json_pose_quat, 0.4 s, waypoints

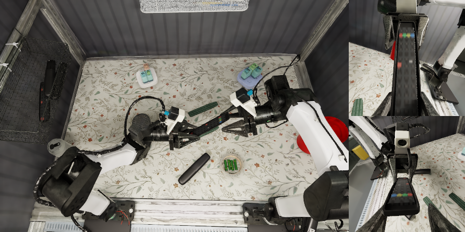R 268 -123 249, -6 94 -34, 96 -4 -29, 55. L 244 -29 204, 0 -100 -1, -95 -1 31, 35. Camera -1 -3 868, 42 7 -90, 2 -100 -6
{"right": {"position": [0.268, -0.123, 0.249], "rotation": [0.476, -0.646, -0.503, -0.321], "gripper": 0.055}, "left": {"position": [0.244, -0.029, 0.204], "rotation": [0.570, 0.577, -0.416, 0.412], "gripper": 0.035}}

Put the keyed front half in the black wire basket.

{"right": {"position": [0.258, -0.134, 0.244], "rotation": [0.432, -0.723, -0.441, -0.310], "gripper": 0.056}, "left": {"position": [0.248, 0.036, 0.227], "rotation": [0.494, 0.654, -0.375, 0.433], "gripper": 0.000}}
